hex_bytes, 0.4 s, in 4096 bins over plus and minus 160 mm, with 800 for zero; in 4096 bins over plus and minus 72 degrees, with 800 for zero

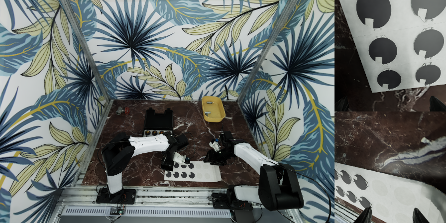R 250 817 325, -47 88 2, 88 47 -8, 47. L 15 818 322, 0 100 -1, -21 -1 -98, 90. Camera 870, 0 75 66, 100 -1 0

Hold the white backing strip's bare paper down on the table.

81685589E7F77EB7FCFA27FB7FA8AC8028007FA76C
